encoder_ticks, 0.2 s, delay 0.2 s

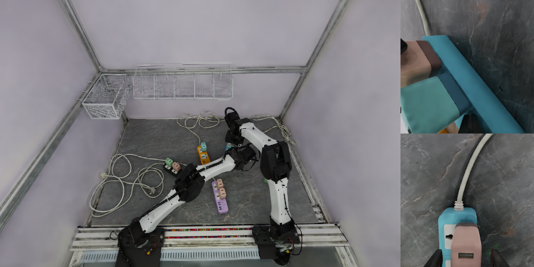R joints 19 128 109 -56 11 40, 480 -172 77, 30 -10 -95, -39 -92 -3, 47. L joints -58 152 135 -48 -38 30, 403 -141 43, 69 4 -72, -71 -17 -69, 0. Camera -109 41 884, 63 -1 -77, -2 -100 0
2268,3502,3291,1405,2177,2504,47,1385,3774,3583,1499,1616,2384,0

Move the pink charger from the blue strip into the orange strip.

2268,3516,3288,1415,2177,2503,47,1389,3773,3556,1507,1633,2379,0
